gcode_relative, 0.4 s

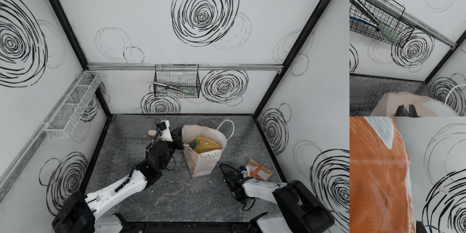R 194 -399 88, 33 -91 -26, 9 -24 97, 15. L 355 41 329, 91 -42 0, -37 -78 50, 6. Camera -75 64 892, 67 0 -74, 0 -100 1

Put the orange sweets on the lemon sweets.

T1 G91 G1 X-1.7 Y1.7 Z-4.1 A0.0 B0.2 C0.1 S41.3
T2 G91 G1 X0.3 Y0.1 Z0.0 A0.0 B0.0 C0.0 S2.8
